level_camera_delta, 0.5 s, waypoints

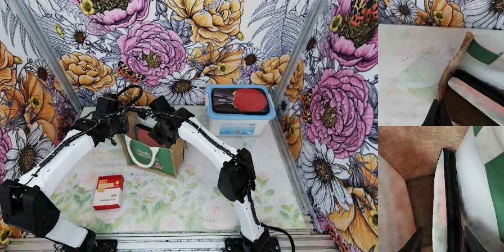R -134 674 531, -42 81 41, 53 -15 83, 48. L -286 640 559, -4 69 72, 100 1 5, 5. Camera 879, 0 76 65, 100 0 0

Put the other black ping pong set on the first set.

R494564521501502493501 L500500500500500500495
